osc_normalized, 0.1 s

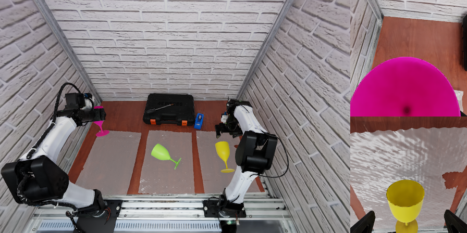R 350 -367 120, -7 -3 -100, 0 -100 3, 94. L 429 390 215, 65 12 -75, 16 -99 -2, 79. Camera -52 -54 805, 63 -1 -78, 0 -100 1

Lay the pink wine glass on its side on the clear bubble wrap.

[0.000, 0.000, 0.000, 0.000, 0.000, 0.000, -1.00, -0.114, -0.063, -0.054, -0.007, 0.157, -0.036, -0.43]
